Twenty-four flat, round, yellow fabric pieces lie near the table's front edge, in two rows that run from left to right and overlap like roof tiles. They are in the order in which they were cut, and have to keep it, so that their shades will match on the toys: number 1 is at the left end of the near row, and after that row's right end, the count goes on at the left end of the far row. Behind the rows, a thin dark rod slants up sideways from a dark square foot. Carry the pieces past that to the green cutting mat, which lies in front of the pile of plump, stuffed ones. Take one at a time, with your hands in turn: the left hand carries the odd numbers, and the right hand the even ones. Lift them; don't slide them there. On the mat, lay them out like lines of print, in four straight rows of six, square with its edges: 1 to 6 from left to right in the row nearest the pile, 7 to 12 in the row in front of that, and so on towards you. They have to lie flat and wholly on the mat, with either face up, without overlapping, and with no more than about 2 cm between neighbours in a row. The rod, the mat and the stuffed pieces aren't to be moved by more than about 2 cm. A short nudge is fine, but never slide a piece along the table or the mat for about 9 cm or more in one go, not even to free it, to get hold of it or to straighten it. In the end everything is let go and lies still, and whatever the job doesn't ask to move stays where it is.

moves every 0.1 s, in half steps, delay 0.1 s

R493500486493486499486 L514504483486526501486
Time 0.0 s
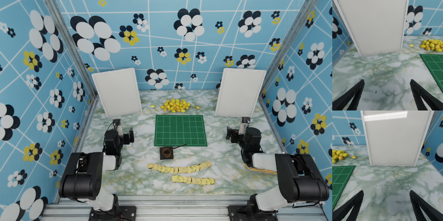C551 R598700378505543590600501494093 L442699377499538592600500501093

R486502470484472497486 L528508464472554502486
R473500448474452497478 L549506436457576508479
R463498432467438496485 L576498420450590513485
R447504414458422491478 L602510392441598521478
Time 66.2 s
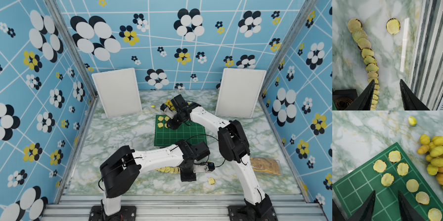C551 R511705390457586527556503583050 L535708316519598498500498400051

R600346394511478512500 L637506490502498504500
R583392379505474504500 L603522490501496517500
R572426375498472499500 L572538490498494527500
R550460372490466487500 L518552491498494530500
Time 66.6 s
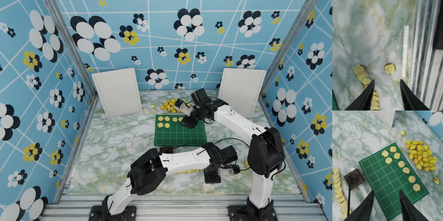C551 R526683376451583528549500587051 L560710314519598500498500400051

R540480366485460477500 L481556495497494529500
R526498367483456467500 L461544496498494524500
R518514364483454462500 L469530500500496516500
R515522377485458459500 L482524500499498510500
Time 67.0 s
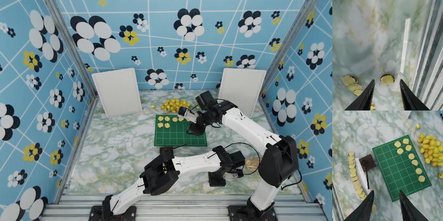C551 R528683358459590512530501595051 L558716313508600499500499400051

R520522396488464461500 L486524501501498508500
R524512431494476474500 L486522501499500507500
R528502458497486482500 L487522500499500507500
R525498474496492489500 L487518500499500507500
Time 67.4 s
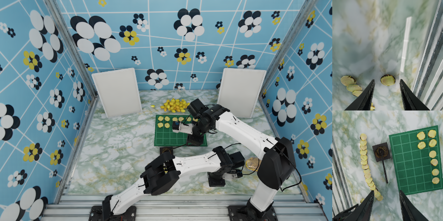C551 R528686350469595505519501598051 L558717313507600500501500400051

R521494478498496493500 L487516500499500507500
R518492479497496495500 L487516500499500507500
R517492480498496496500 L490514499
R514492483 L492512501
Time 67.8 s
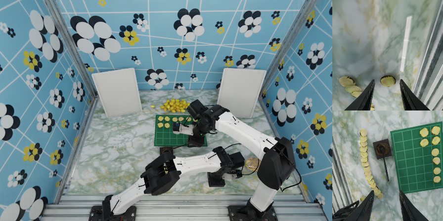C551 R530686349471596504518501598051 L558718313506600500501500400051

R510490488 L493508499
R505494494 L496504499
L496502499
L496502499
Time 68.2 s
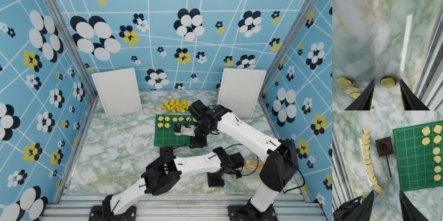C551 R531685347471596504517501599051 L557718313505600500501500400051

hold
hold
hold
hold
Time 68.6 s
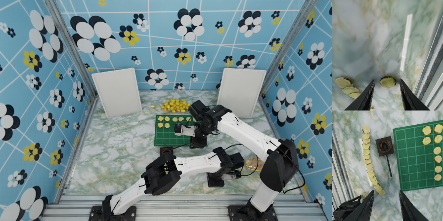C551 R531685347471596504517501599051 L557719313505600499501499400051

R521500515500498503500 L500498500498500499472
R543498526502494507500 L500494500500500497472
R579494540502490513500 L500492500500500497485
R603488548503486518500 L500492500500500497493
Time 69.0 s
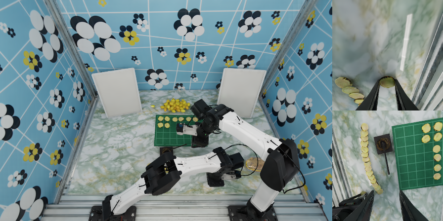C551 R538686351471596504517501599051 L557719313505600499501499400031

R616482548503480524500 L503476503500500494493
R624482542502474528500 L505462504499500492493
R623484531503472531500 L502434525502492486490
R620482525501472533500 L503406547501484480490
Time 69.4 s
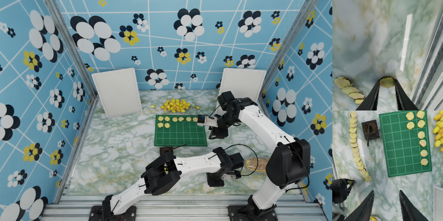C551 R562684361461592506515500599051 L557719313505600499501499400031

R604482520501474533500 L490384589502474473504
R592486515500476534500 L482370624504464467500
R566488496497482531500 L476374655507458464490
R548486486497488529500 L473384668510454464490
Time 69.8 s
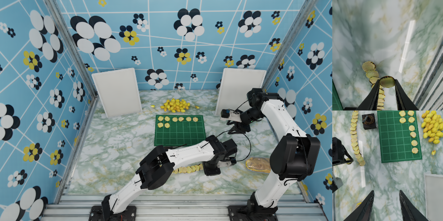C551 R584682365450586506510499599051 L550707334513599503521500402031

R513486469496492523500 L469404670510454467504
R488486464496492520500 L464418666510454469500
R455492451495492512500 L453436664510456472490
R435494440496492505500 L441460660509456476490
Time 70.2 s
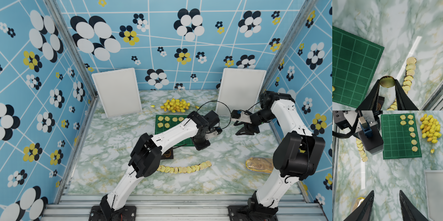C551 R584682360445584503506501600051 L540697361522597513546502411031

R411494435498492499500 L424498653505460481504
R400498442499494492500 L416522649504464485500
R396512446499498486500 L415536638506470487490
R395520451498502480500 L419542630509476486490
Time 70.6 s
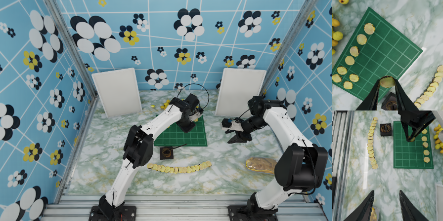C551 R569681349448585499497500600051 L524702381520596517563500422031

R397524455498504477500 L438538605509482486504
R399524462501508477500 L454540582509488489500
R406526468500512479500 L483540548506498492490
R413526473500514479500 L505538525504504495490
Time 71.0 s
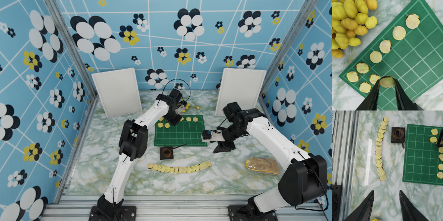C551 R551685338458591495491501600051 L511710394519596520573500431031

R426524482501516483500 L518526513504506495504
R435522490503516484500 L519518511504506495500
R462520502501516490500 L518508510505506494490
R482516509498514493500 L518502510505506494490
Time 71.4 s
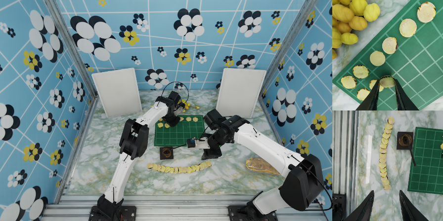C551 R540687333465594497492500600051 L511714394518596519572500431031

R494514513498512496500 L518498510505506494504
R497512513498510496500 L519494511505506494500
R497510510497506497500 L519494511505506494490
R495510509497506497500 L519494511505506494490
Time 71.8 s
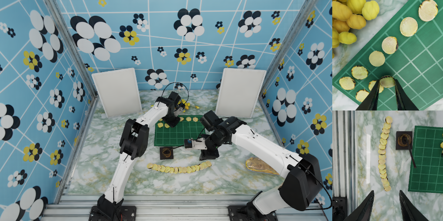C551 R540688334467594499496500600051 L511715394518597518572499431031

R496508507 L518492513506504492504
R495500506 L515488513508504494500
R496496505 L509486511507502495490
R497496503 L505490507
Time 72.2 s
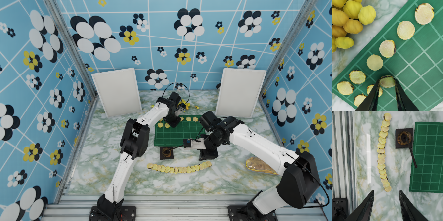C551 R539689334468595498498502600051 L513716395521596520570499429031

R497496503 L502492501501500498504
R497496503 L500492500
R497496503 L500492500500500500490
L499492502
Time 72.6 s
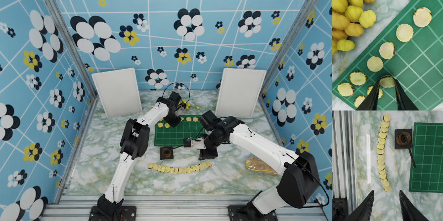C551 R539689335467594498498501600051 L513715396522595520570499429031

L497494500500500500504
L495500496
L495502493497500503490
L495502493
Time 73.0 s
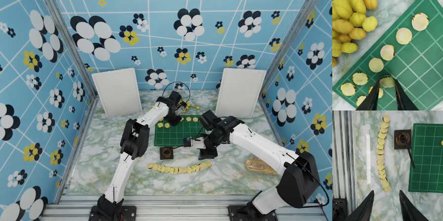C551 R539689335467594498498501600051 L514714396522595521570499429031

L497502495499500502504
L497502497
L497502497499500502490
hold
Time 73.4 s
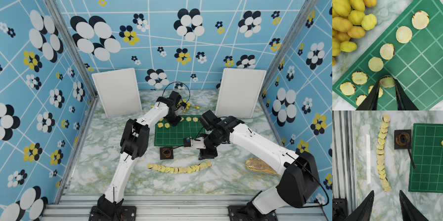C551 R539689335467594498498501600051 L513714396522595521570499429031

L497502497500498500504
hold
L500500500500498500490
L502490507
